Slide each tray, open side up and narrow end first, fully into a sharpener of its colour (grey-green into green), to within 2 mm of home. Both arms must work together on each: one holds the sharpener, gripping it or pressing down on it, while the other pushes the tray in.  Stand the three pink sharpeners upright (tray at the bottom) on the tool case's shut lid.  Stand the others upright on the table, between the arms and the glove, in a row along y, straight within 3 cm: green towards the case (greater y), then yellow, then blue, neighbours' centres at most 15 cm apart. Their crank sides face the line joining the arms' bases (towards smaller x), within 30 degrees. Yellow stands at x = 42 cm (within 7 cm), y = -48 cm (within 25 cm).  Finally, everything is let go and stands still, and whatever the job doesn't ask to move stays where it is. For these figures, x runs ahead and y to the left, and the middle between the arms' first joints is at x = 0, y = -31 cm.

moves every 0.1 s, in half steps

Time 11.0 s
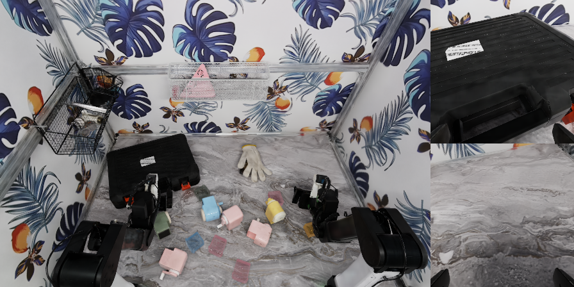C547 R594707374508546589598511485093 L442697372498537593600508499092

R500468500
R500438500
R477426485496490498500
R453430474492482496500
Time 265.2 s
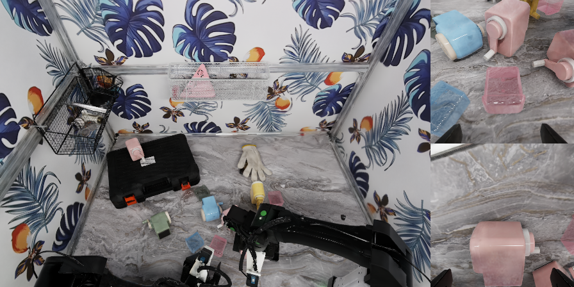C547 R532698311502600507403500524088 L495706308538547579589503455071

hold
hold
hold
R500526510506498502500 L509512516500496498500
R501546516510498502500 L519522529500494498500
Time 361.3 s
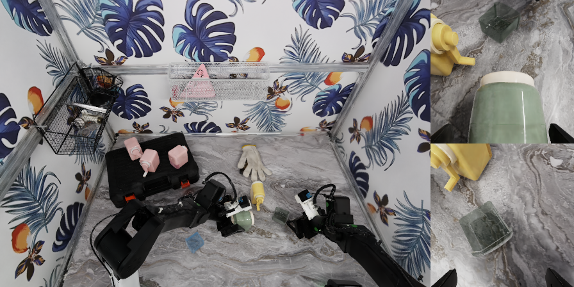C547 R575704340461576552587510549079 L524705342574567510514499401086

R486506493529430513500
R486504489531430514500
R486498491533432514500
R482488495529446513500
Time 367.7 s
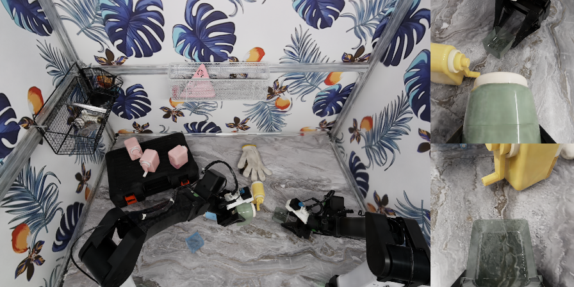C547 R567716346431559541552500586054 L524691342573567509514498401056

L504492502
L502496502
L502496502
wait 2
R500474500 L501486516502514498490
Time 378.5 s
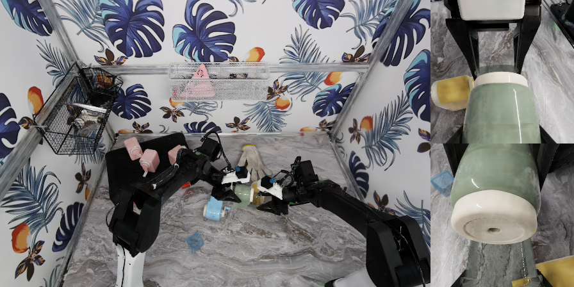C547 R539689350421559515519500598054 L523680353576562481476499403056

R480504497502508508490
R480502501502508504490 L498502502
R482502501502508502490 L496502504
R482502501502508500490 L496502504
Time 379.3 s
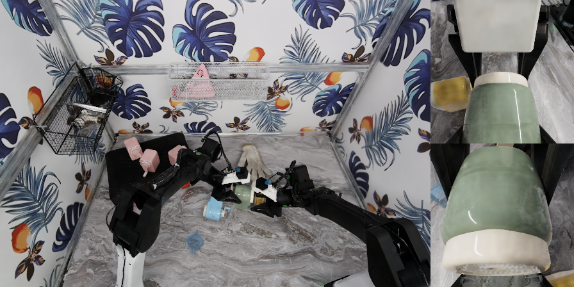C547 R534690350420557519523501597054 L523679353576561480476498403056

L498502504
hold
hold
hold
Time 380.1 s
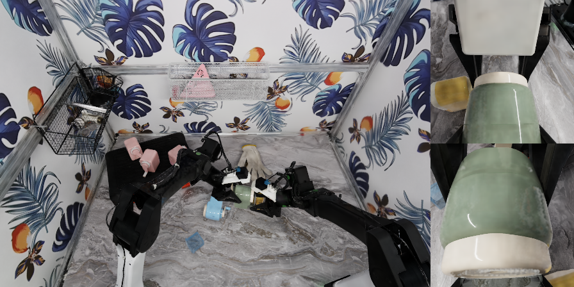C547 R533690350420557521525499597054 L523680353576562480476499403056

hold
R500502498500500498514
R500502498500500500507
R500502498500500500527
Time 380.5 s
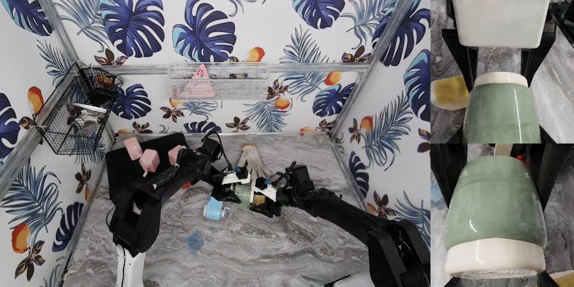C547 R533689351420556522525498597063 L523680353576562481476499403056

R500510496496500498519
R502514492492500498511
R502514492492500498500
R502514492492500498500
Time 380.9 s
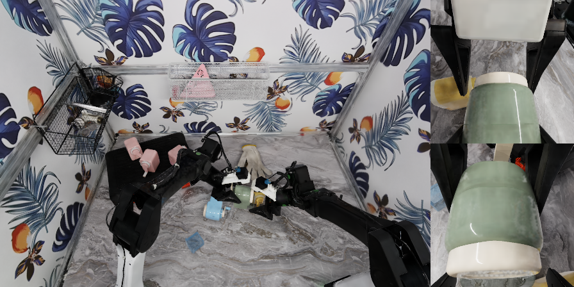C547 R533689351420555522525497597081 L523680353576562481476499403056

R502514494494500498500
R519510489494500496500
R535504486494500494500
R547498484496500492500
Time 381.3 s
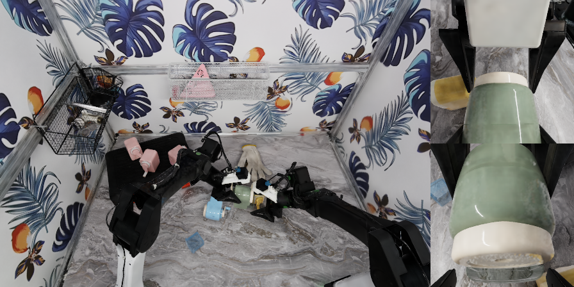C547 R536691349421558520525500597081 L523680353576562481476499403056

R553488483500500494500
R537484486502498496491
R519484489504496500491
R504488492502496502460
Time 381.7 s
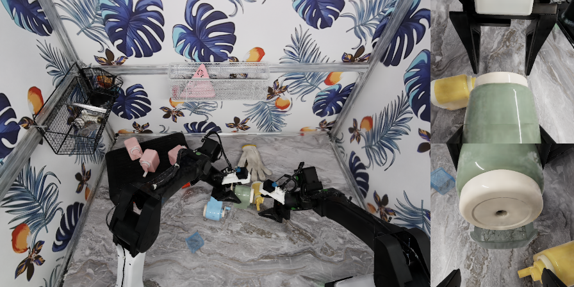C547 R541690347424561521526500596064 L523680353576562481476499403056

R498486498504496502460
R488486503504496502465
R478486507504496504484
R469490513506498504493
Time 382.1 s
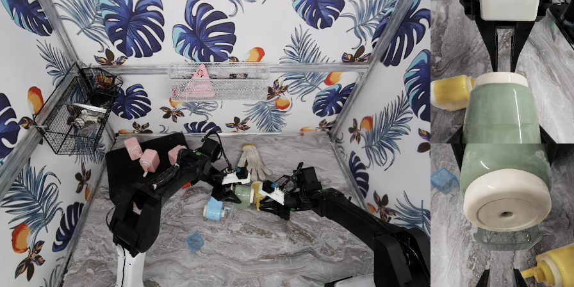C547 R540690346423561519525501597021 L523680353576562480476498403056

R461494518506500502500
R465496522
R473498525
R477496527504504502500
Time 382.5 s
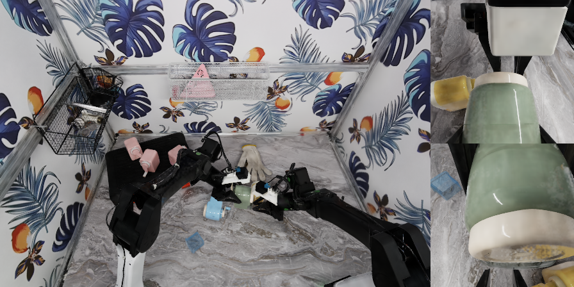C547 R535691346423561518524501597021 L523680353576562480476499403056

R477494527506504502500
R477490525506502502500
R479486525508502502500
R485484525508502502500
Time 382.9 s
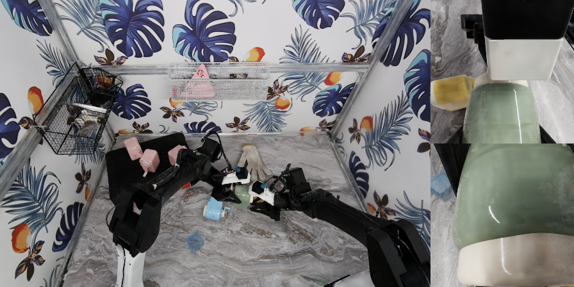C547 R533693347424562518525502597021 L523680353576562480476498403056

R485482525508502504500
R505478520508500504500
R523474513510500504500
R544470506510500504500
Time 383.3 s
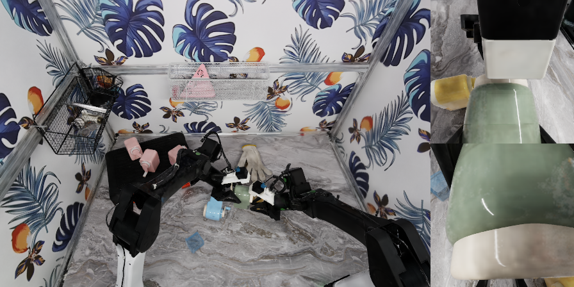C547 R534693348424563519526502597021 L523680353576562480476498403056

R554468499508498504500
R551468490508496504500
R537476484506492504500
R529480483504492504500
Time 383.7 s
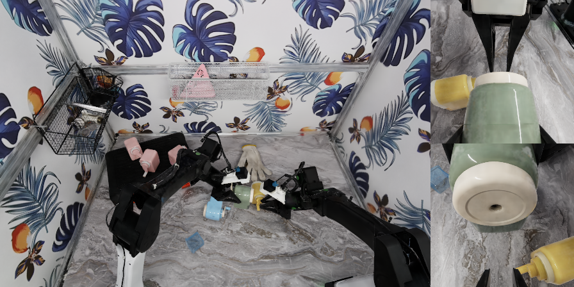C547 R543691348425562522527500596021 L523680353576562481476499403056

R525484485504492504500
R521484487504494504500
R519482489504494506500
R516482491504496506500
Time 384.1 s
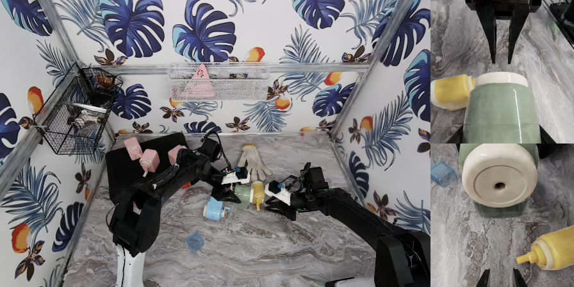C547 R546691346424562521526500596021 L523680353576562481476499403056

R516482491504496506500
R514482491504496504500
R512482491504496504500
R508484494504496504500
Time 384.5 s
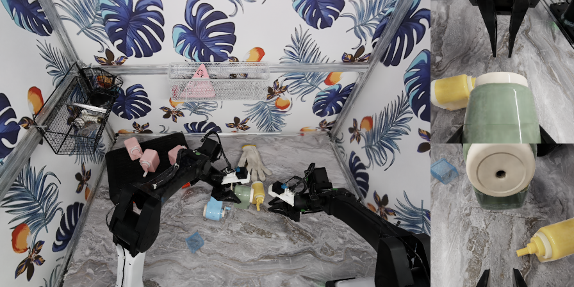C547 R549690345424562520526501596021 L523680353576562480476499403056

R502482496506496506500
R500482498506496506500
R500482500506496506500
R500484500504498504500
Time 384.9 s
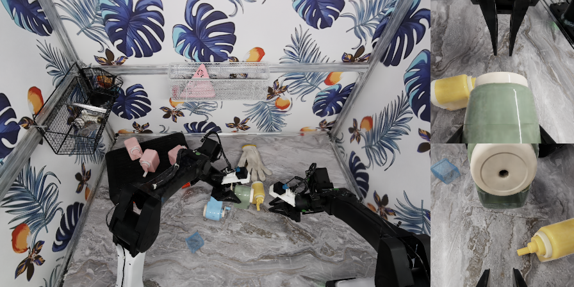C547 R549690345424561520525500597021 L523680353576562480476499403056

R500486500
R498488500
R500492502
R500494504
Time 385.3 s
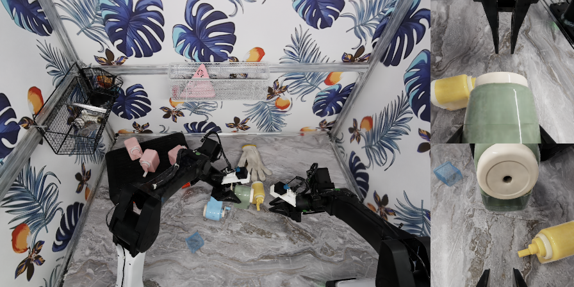C547 R549689344423560520525500597021 L523680353576562480476499403056

R500496504
R500496504
R500496504
hold
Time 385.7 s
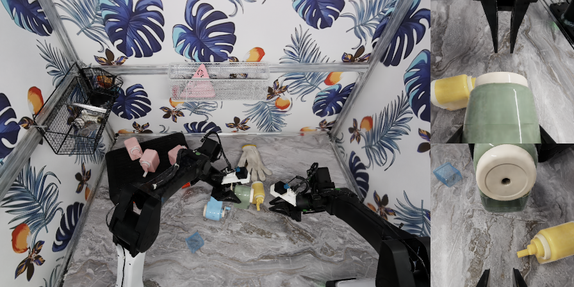C547 R549688345423560520525499597021 L523680353576562480476499403056

hold
hold
hold
R480508501500516500511 L474492509498484502490
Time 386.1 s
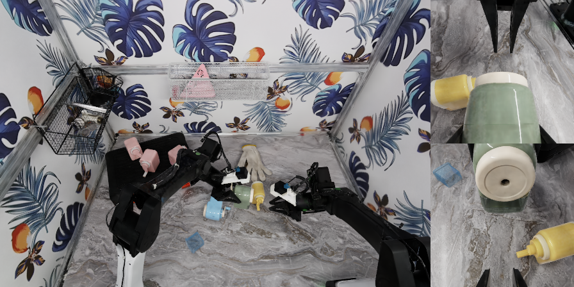C547 R549688345423560520525499597021 L523680353576562480476499403056

R460512500500532500511 L445486515498468502490
R446520499500546500521 L421480518498454502490
R445522509500558500515 L407468526502446502490
R453520528502568502522 L410460532508442502490
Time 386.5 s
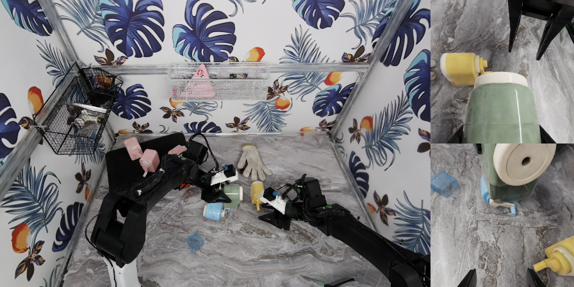C547 R539691340427561530538500593049 L512678354578562493496494400056

R456518536504572502515 L416468530510442502490
R458514540506576502520 L417480526508442504490
R460508542508578504513 L415486526508440506490
R462510542508580504517 L411486528508438506490
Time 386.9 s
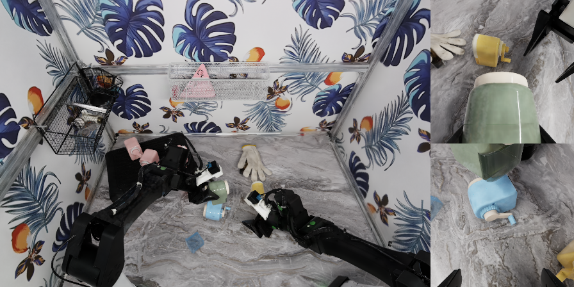C547 R528693340438562547560499580074 L499675355576563514522495403056

R466516540506580504511 L411486526510438506490
R470520537506580504513 L409486524510438506490
R468506539510580506508 L409488522510436506490
R462492542516580509507 L409490520510436508490
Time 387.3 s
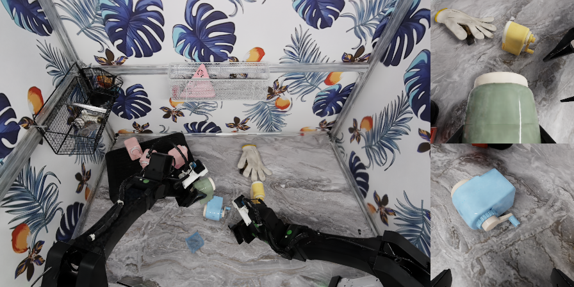C547 R519700339456565561580498560090 L487674355568565534548497412056

R460490540517580511500 L407492518510436508490
R464496532516580509500 L405494515510434508490
R471504525512578507500 L401496513510434508490
R475510519510578502500 L401496511508434506490
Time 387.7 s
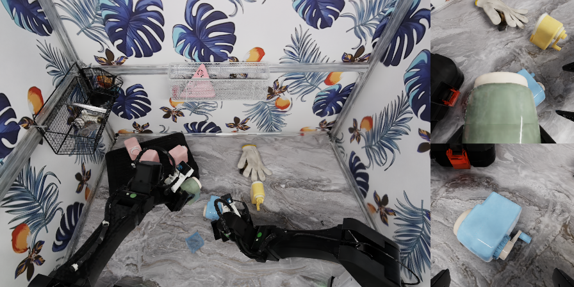C547 R507699342474562574594500534092 L475673354554566551570499428056

R479516515510576500500 L399496509508432506490
R484522509510574496500 L400498507508432506490
R490526506510572494500 L400500501506432506490
R510520502510556492500 L422500506506448504490
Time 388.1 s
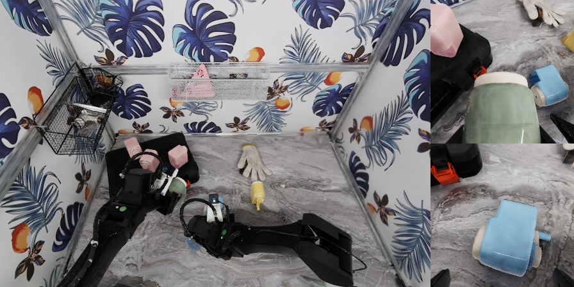C547 R496701343495562578600503504092 L463673352538567564586500449056

R516520501510550490500 L424502502506450504490
R518518499511546488500 L428506499504454504490
R502518500511544488500 L428506495504454504490
R510518496511532486500 L442502499504462504490
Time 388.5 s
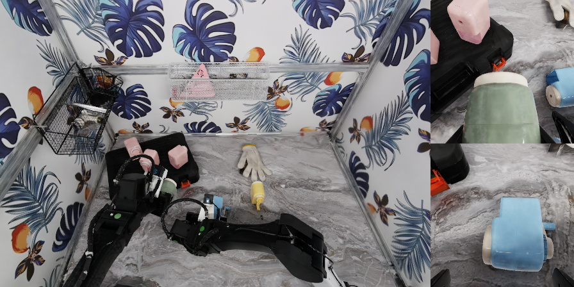C547 R492702344510563577599504484092 L456673351527567569593500465056

R528516495511520484500 L448502499504466504490
R536510498513512483500 L450504500504468504490
R528506501513508485500 L450506498504470504490
R520506503513506487500 L450502498504470504490
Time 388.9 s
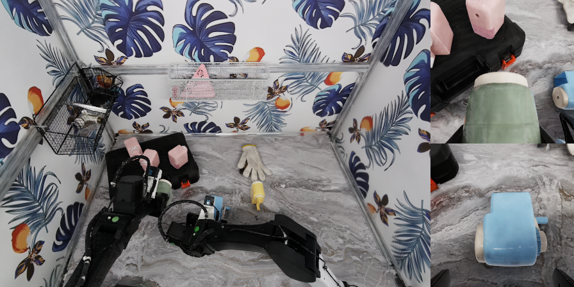C547 R494703343516563576597503478092 L453673350521568571596498473056

R516506505513504487500 L454502498506472504490
R512504505513502489500 L454502498506472504490
R506502504510500492500 L454504498506474504490
R504498504506500496500 L460502500506476506490
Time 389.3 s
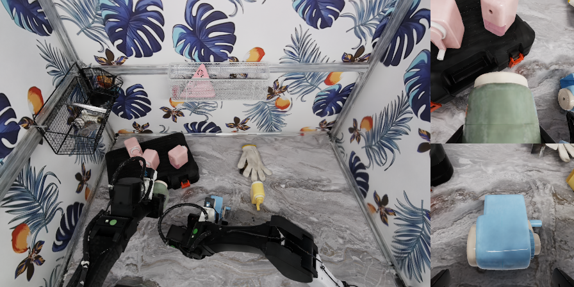C547 R496704343519559578597499477092 L450674349517568572598497480056

R502498502 L466502502506480506490
L472500503506484506490
L474500503506486506490
R502504500 L476500503506486506490
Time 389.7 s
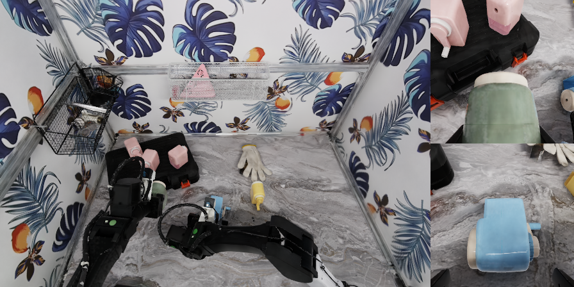C547 R496703344520558579597499477092 L449674349515568572598497483056

R502504500 L476500503506488506490
R502504500 L478498505506488506490
R502504500 L484494507506492504490
R502504498 L490492508506494502490
